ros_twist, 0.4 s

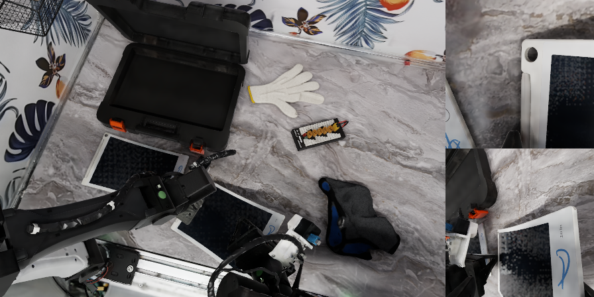R 138 -47 144, 67 28 -69, -30 -75 -60, 80. L 188 130 14, 21 -5 -98, -34 -94 -2, 0. Camera 93 9 752, 32 8 -94, 23 -97 0

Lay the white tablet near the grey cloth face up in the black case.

right_twist: {linear: {x: -0.003, y: 0.031, z: 0.010}, angular: {x: 0.10, y: 0.07, z: 0.23}}
right_gripper: {position: 0.055}
left_twist: {linear: {x: 0.000, y: 0.000, z: 0.000}, angular: {x: 0.00, y: 0.00, z: 0.00}}
left_gripper: {position: 0.000}
